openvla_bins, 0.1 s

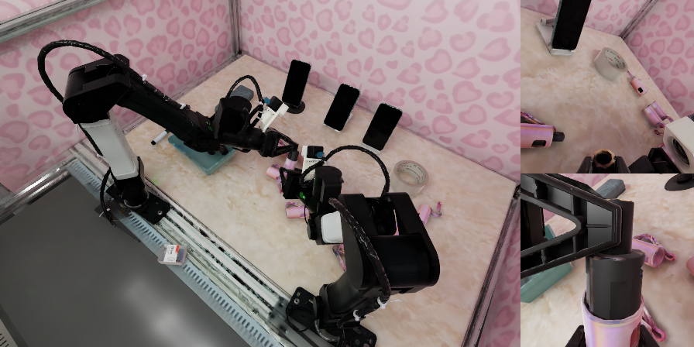R 79 -7 799, -42 -51 75, 87 2 49, 31. L 86 -75 773, 96 14 25, 19 32 -93, 13. Camera 733, 0 -58 -81

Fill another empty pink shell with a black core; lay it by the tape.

128 128 128 128 128 128 0 128 129 127 135 130 130 0
